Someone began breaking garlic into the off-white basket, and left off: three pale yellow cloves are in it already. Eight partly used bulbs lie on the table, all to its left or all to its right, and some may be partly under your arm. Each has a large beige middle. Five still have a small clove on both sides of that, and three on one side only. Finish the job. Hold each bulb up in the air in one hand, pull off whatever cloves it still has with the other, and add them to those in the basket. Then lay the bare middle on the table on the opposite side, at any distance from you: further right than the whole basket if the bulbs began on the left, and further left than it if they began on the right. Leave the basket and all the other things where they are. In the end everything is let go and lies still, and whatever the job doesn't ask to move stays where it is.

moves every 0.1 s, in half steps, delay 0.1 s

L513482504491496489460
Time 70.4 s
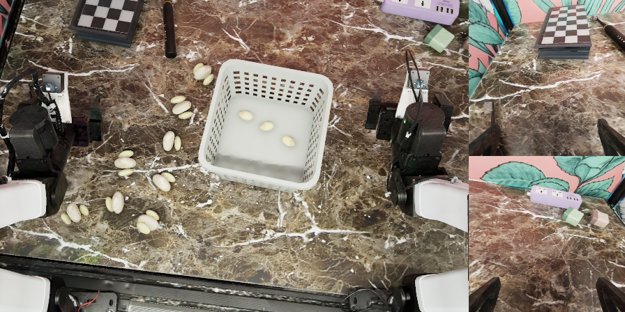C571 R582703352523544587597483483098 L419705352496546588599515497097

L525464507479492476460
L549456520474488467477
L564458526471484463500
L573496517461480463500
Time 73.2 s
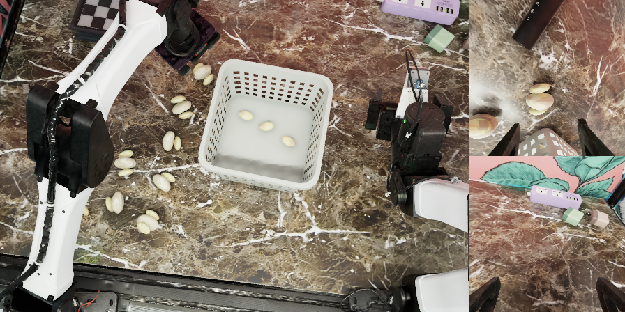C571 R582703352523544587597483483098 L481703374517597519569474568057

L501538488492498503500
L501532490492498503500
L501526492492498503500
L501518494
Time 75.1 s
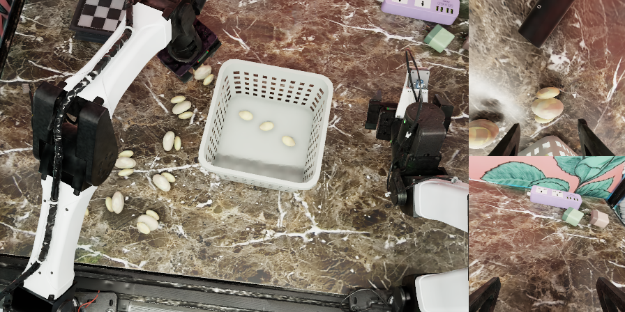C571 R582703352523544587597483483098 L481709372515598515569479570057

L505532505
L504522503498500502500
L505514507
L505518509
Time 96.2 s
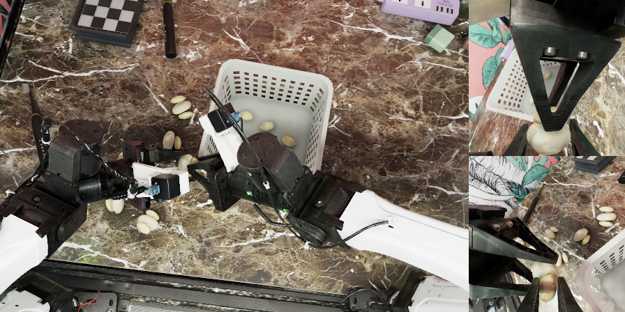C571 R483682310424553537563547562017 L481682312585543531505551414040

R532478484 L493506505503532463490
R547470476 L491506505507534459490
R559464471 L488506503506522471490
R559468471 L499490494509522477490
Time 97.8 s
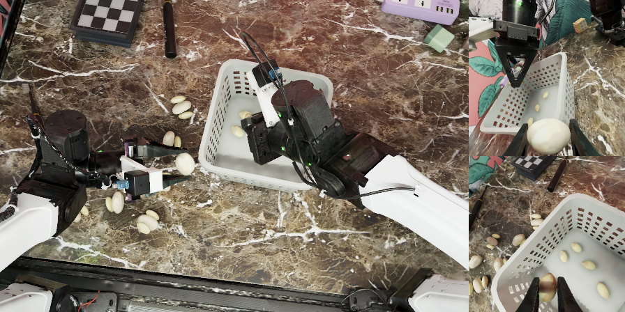C571 R507685334452569554585522548017 L480684313597521512500552415040

R533544570509516473490
R529544569509516475490
R522550564511516476490 L500498504
R517552558513518478490 L500498504
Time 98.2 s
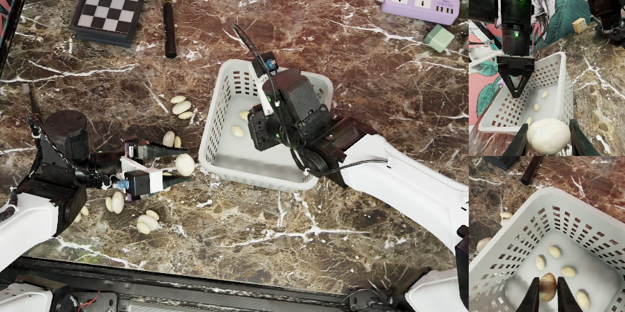C571 R511697341466575556590510542017 L480684313597521512500551414040

R512552551513518478490 L500498504
R509558543512512484490 L525490493494492503490
R506562535511508493490 L552482481489486505490
R501542526510504497490 L552482479488486503490
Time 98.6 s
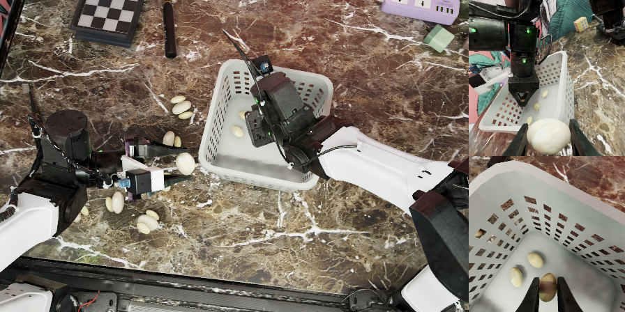C571 R512707347476576560593501536017 L481684312597522513500550414040

R504532516508502497490 L554482481488480503490
R504520514506502499490 L555494487482474504490
R505520511 L570496479481472506490
R509522507 L549496490486476504490
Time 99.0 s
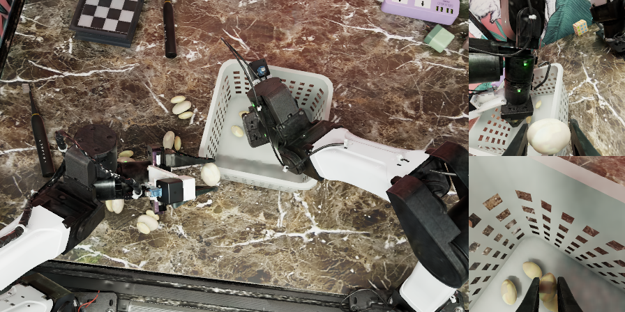C571 R511712349476574562593501536017 L492681306595526514501545411040

R510520503 L546496500488472501490
R510512501 L553494503490470501490
R510508501 L569492491490472499490
R512508501 L556490499494476499490
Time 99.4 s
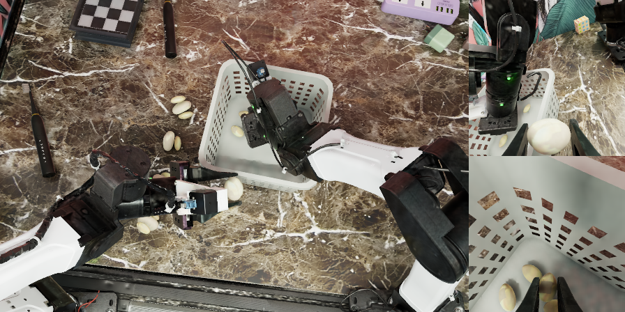C571 R511713350475574563593501536017 L502683301593532518505538408040

R512510501499502494514 L544492511494472497490
R512510499499500494513 L536492514495474495490
R510508499499500494511 L539492507497478494490
R506506497 L537490503497482494490
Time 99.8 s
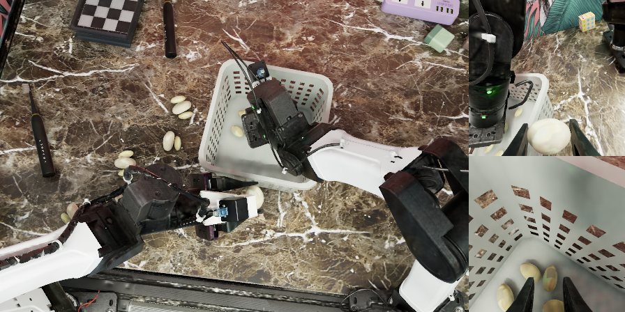C571 R511714350476574563593500536029 L509686299590537524511534407040

L531484508499484492490
L525480509501486490490
L523482507501488490490
L523484503501490492490
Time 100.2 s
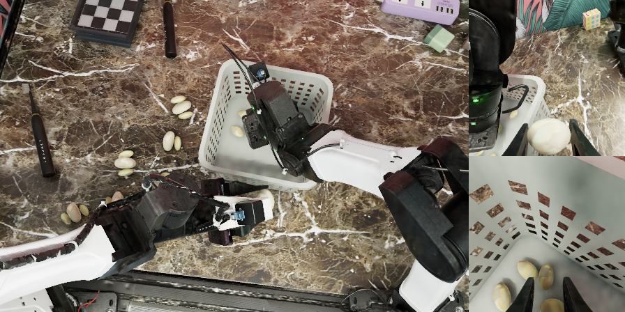C571 R512714350477574563593498536029 L513687298588538527515532406040

L524482501501490492490
L524480501501490492490
L519480504501492490490
L513482506501492490490
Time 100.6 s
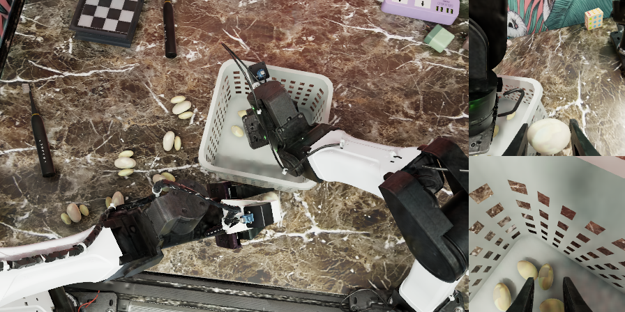C571 R512714349477574563593498536029 L516688297587539529517531407040

L509482507503494492490
L509480505503496492490
L508480503503496492490
L508480503503496492490
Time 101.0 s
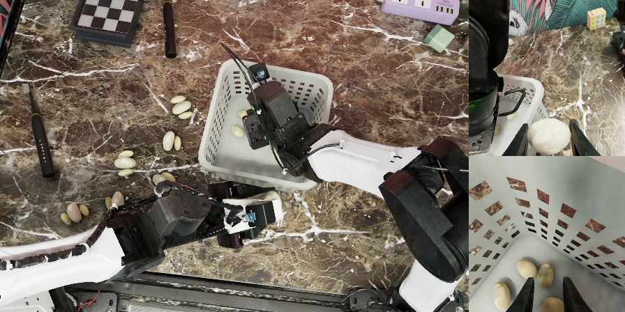C571 R512714349478574563593498536029 L516688298587539530518531407040

L508482503503498492490
L506486503501498494490
L504492501
hold
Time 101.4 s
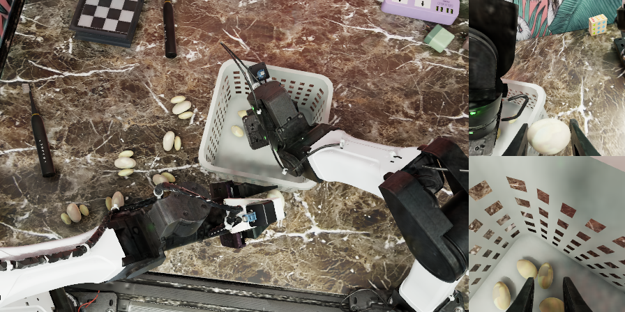C571 R512714349478574563593498536029 L517685298588536531520531407040

hold
hold
L498504500
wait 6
R500482500 L525512489496494502490
R502464498 L552520477492490503490
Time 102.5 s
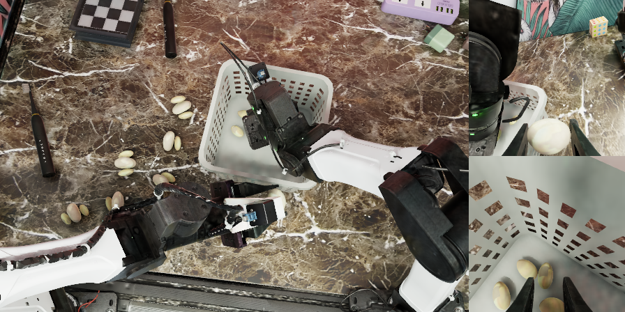C571 R512714349478575563593498536029 L517685298588535532521531407040

R501446496 L575526471488486503490
R498440500 L553512485492484499490
R496416500505500507500 L550506500492478497490
R498404498503498508500 L557506505489476495490
